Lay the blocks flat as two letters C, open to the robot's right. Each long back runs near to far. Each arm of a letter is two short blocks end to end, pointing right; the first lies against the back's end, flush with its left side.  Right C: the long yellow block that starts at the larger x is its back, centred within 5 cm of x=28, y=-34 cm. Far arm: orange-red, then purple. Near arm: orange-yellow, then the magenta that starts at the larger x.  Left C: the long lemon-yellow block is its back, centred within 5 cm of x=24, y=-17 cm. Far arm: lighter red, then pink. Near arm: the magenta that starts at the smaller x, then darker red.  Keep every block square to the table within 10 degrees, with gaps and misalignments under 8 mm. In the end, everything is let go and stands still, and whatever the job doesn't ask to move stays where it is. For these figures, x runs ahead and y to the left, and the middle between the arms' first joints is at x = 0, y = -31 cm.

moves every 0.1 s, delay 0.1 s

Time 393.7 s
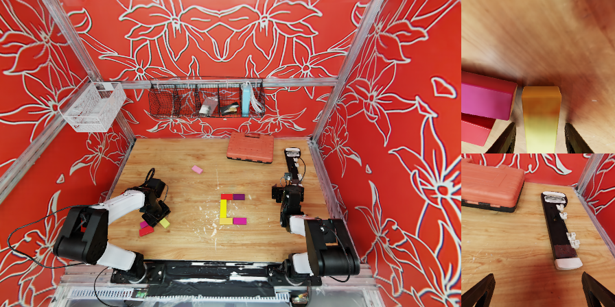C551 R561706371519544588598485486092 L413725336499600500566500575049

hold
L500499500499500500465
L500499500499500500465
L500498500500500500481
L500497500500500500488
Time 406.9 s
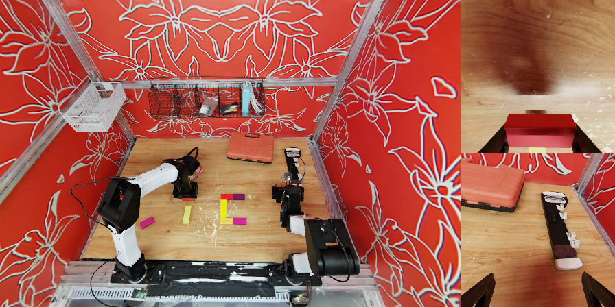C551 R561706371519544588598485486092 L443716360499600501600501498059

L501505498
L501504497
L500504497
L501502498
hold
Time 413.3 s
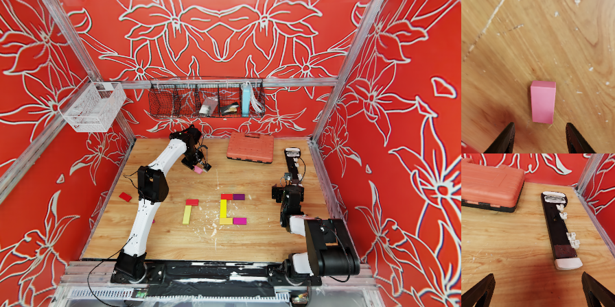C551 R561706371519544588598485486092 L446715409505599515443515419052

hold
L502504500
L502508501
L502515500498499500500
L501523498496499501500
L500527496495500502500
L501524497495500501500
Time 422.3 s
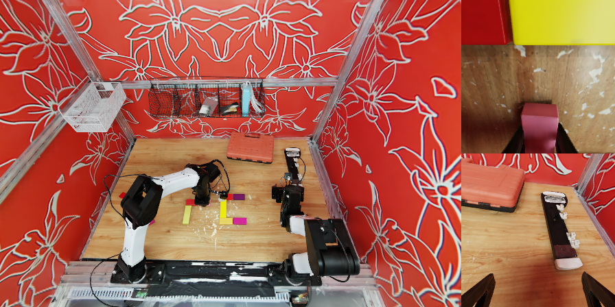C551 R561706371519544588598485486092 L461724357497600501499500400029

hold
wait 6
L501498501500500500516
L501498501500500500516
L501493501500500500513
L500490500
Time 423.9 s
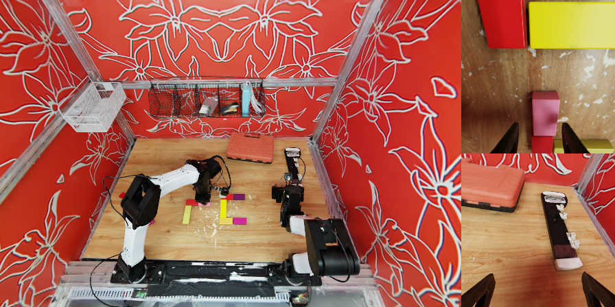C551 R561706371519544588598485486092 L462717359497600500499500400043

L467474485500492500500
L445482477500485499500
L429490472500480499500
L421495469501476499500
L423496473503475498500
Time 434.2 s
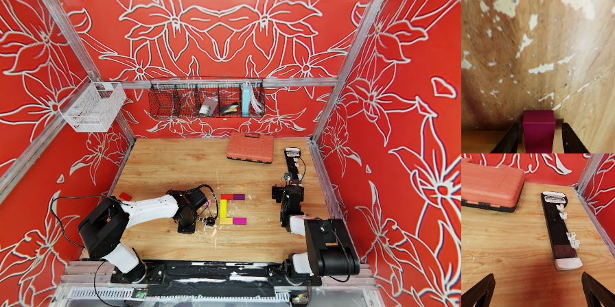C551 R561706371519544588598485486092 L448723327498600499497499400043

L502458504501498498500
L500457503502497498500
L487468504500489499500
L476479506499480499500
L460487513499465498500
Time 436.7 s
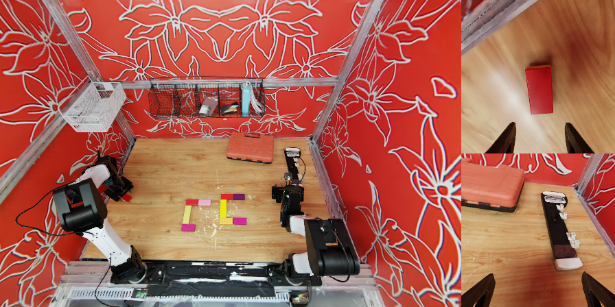C551 R561706371519544588598485486092 L364716364489599505551501586049

L494497507502494503500
L494497507502496502500
L495496507502497502500
L495496507502497502500
L495497506501498502500
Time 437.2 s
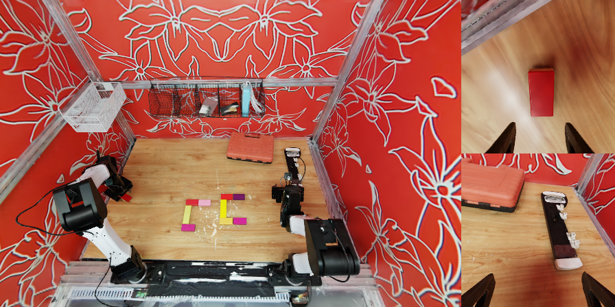C551 R561706371519544588598485486092 L364716364488599506548501588049

L497498503
hold
hold
hold
hold
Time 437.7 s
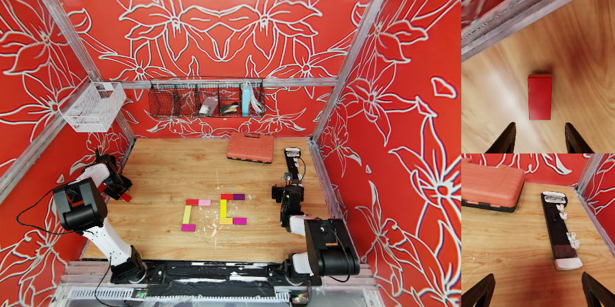C551 R561706371519544588598485486092 L362715365486599506546501589049

L500504502501500500500
L499508504
L499515504502500501500
L500522502
L501524499
L502524497499500499500
L503519497
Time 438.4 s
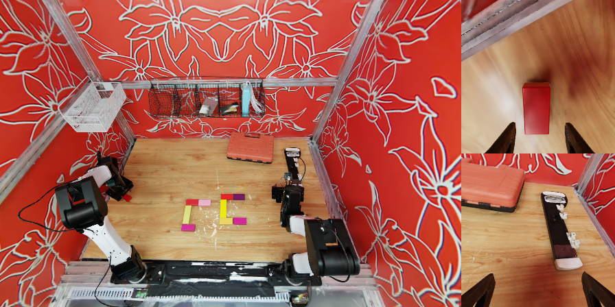C551 R561706371519544588598485486092 L362721367486599508546500589049

L503514496498500499500
L503509495
L503507495
L503505496
L503505496
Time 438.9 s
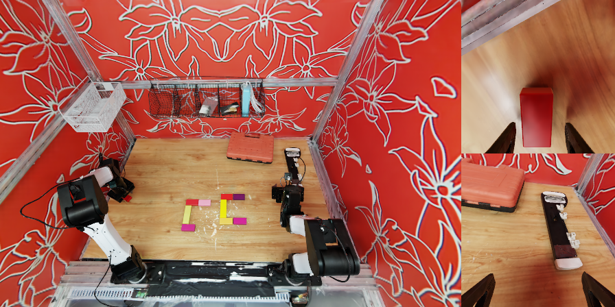C551 R561706371519544588598485486092 L362723367486599507546500589049

L503505496
L503505495
L503505496
L503504496
L502502498
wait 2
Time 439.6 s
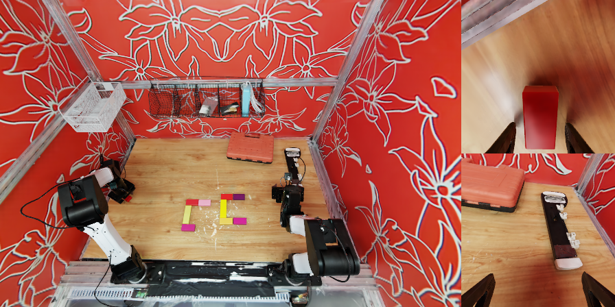C551 R561706371519544588598485486092 L362724365486599506546501589049

hold
L500499500501500500465
L500499500500500500465
L500498500500500500480
L500497501500501500488
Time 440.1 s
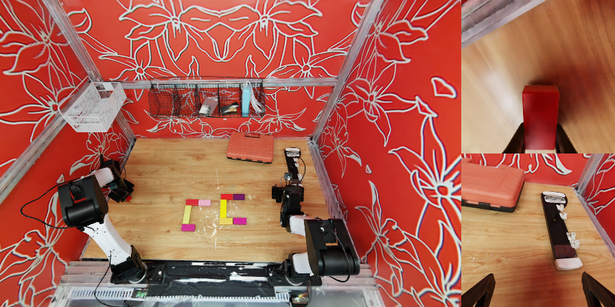C551 R561706371519544588598485486092 L362725365486599506546501589028

L500492500500500500488
L500487500500500500488
L502474500500501500490
L502460500501502500490
L513451498502511501490
L523446495503520501490
L542456487503535501490
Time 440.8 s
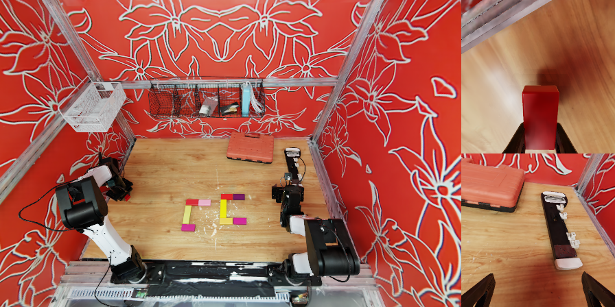C551 R561706371519544588598485486092 L365716364487599506551502586028

L556471479501546500490
L567487472499554499490
L569493473499558499490
L569493477501559499490
L568491479502560499490
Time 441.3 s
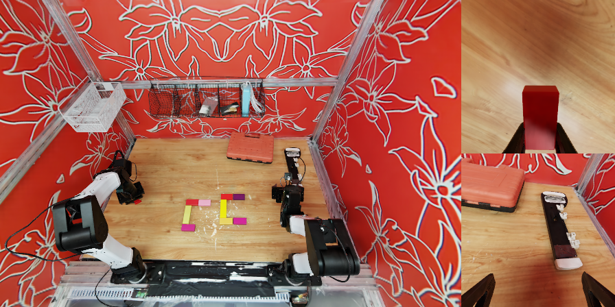C551 R561706371519544588598485486092 L389711353492599510591503540028

L568491479503560499490
L568492478502560498490
L569493475501559498490
L569494474501559498490
L569494473501558497490
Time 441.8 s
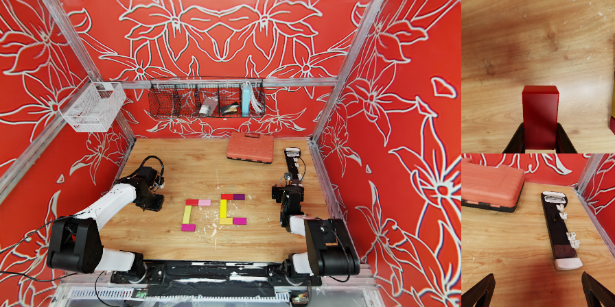C551 R561706371519544588598485486092 L415710343501599513594503466028

L568494472501558497490
L568494472500557497490
L569494472500558497490
L568495473500556497490
L568496477500555496490
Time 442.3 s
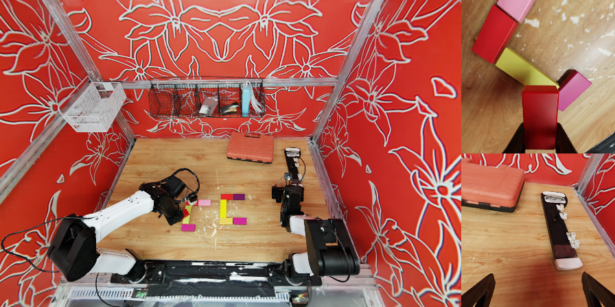C551 R561706371519544588598485486092 L441711331508599507546502411028

L558498482500547496490
L549501487500539495490
L533504494500526494490
L523506498501516494490
L516506501501509494490
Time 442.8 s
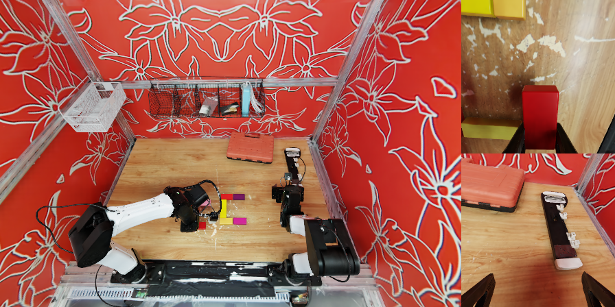C551 R561706371519544588598485486092 L456714325510600501503501400028

L512508500500506495490
L508509498499504496490
L507507498499504496490
L508502498499504496490
L508499498499503496490
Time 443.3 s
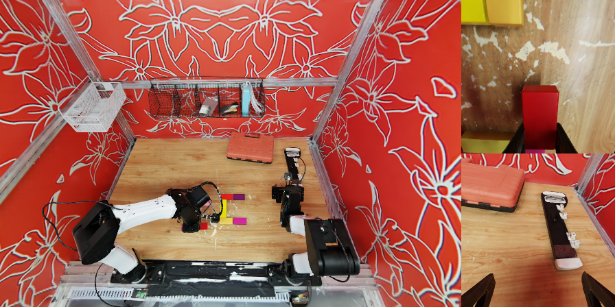C551 R561706371519544588598485486092 L457718326511599502501502400028

L508498498499503496490
L507498497498503496490
L507498497498503496490
L506498497498503497490
L504498498499502498490
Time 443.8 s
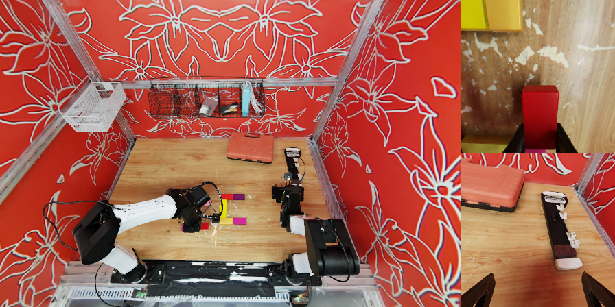C551 R561706371519544588598485486092 L458718326513599501500501400028

L503499499
L502499500
hold
hold
hold
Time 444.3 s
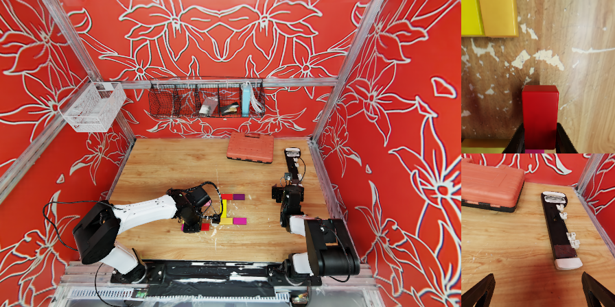C551 R561706371519544588598485486092 L459718326514599500498500400028

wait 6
L501502502
L501505504501499499490
L501510504
L500514502
L497516500
L494517498
L493514499
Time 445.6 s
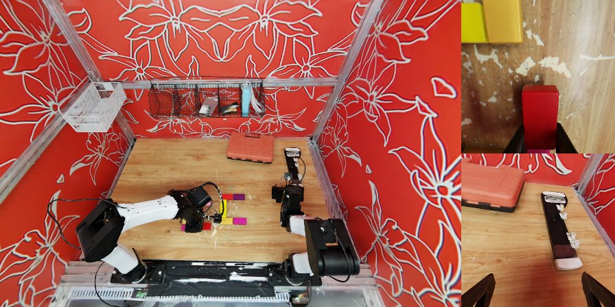C551 R561706371519544588598485486092 L460721327516599501498502400028

L493511500
L492509501
L490508502
L490508501
L490507500498500502490
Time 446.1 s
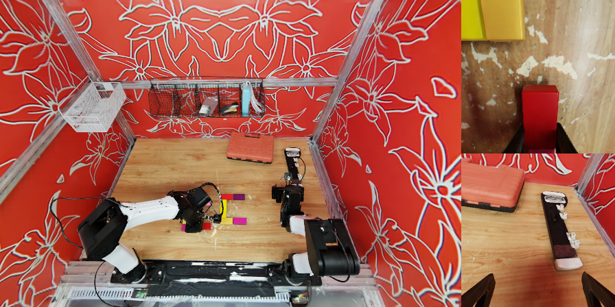C551 R561706371519544588598485486092 L459722328516599502498503400028

L492506498498500502490
L492506497498500502490
L493505497
L493505497
L493505497
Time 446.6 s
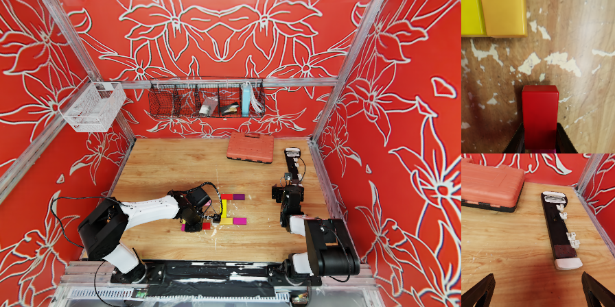C551 R561706371519544588598485486092 L458723328516599502498502400028

L495504497
L497502498
hold
hold
hold
L500499499499500500517
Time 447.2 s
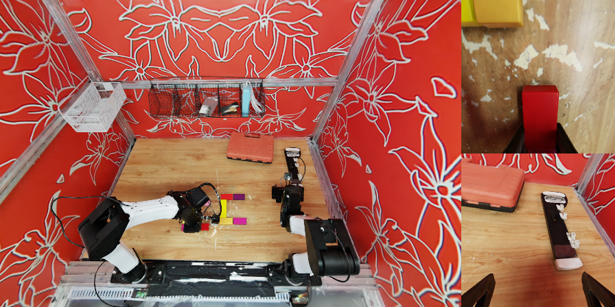C551 R561706371519544588598485486092 L457724328515599501498501400028

L500499499500500500517
L500495500500500500514
L500491500
L500479500
L502467502
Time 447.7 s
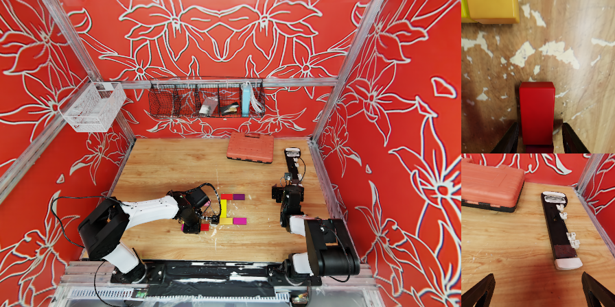C551 R561706371519544588598485486092 L456723326512599498498498400044

L504451506502500497500
L505441508503500495500
L502439513502500491500
L499440517501500488500
L498446522500501484500
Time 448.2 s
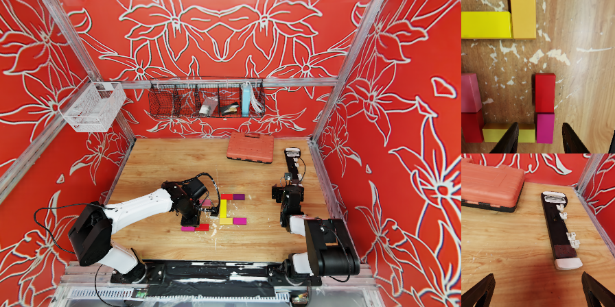C551 R561706371519544588598485486092 L457706332520598501500501400044

L501450524500502481500
L504460519501504483540
L506467513501505485540
L508477505502505489526
L507483501501504493505
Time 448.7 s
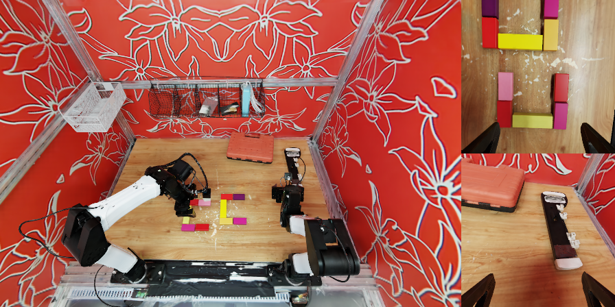C551 R561706371519544588598485486092 L456695340536593500501499400085

L507487500502503495500
L506487501502502496500
L505488503503501496500
L505488503503501497500
L504489503503500497500
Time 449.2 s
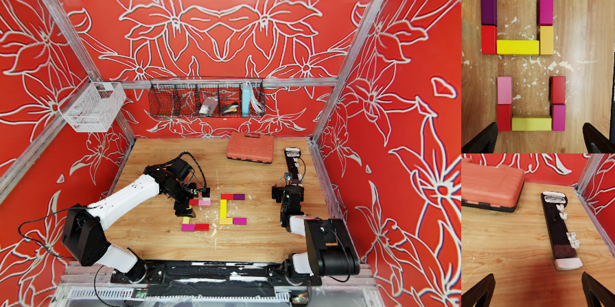C551 R561706371519544588598485486092 L457694339538592498499498400087

L503491502503500498500
L502494501
L501496500
hold
hold
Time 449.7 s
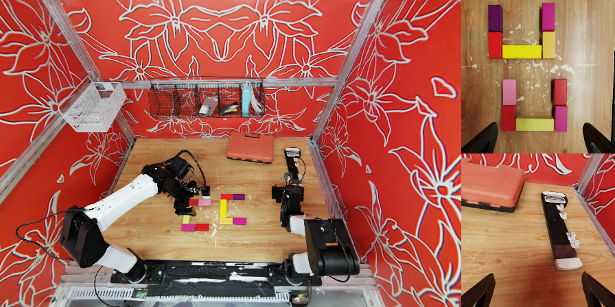C551 R561706371519544588598485486092 L458691340540592500499501400087

hold
hold
hold
hold
hold
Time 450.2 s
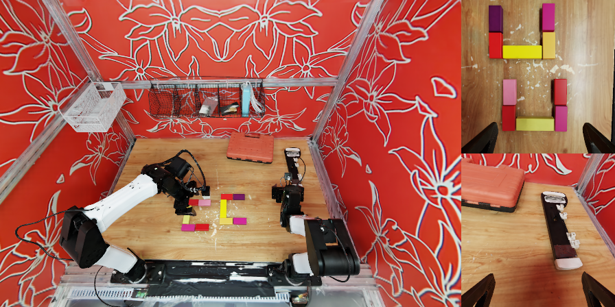C551 R561706371519544588598485486092 L458691340540592500499501400087

hold
hold
hold
hold
hold
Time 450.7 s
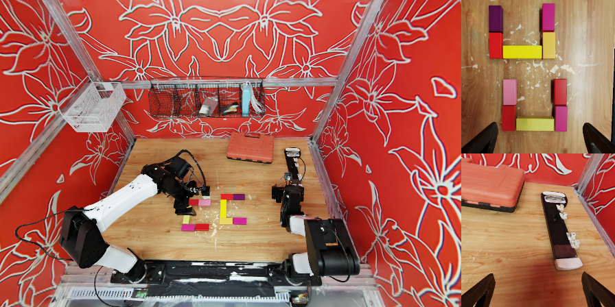C551 R561706371519544588598485486092 L458691340540592500499501400087

hold
hold
hold
hold
hold
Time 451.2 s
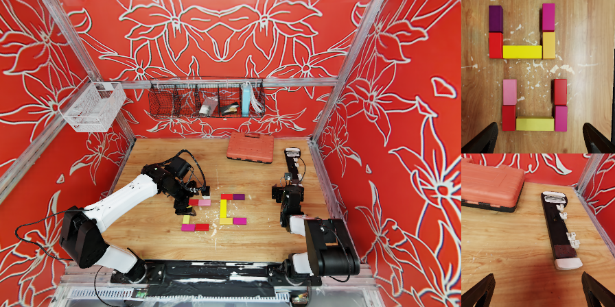C551 R561706371519544588598485486092 L458691340540592500499501400087

done
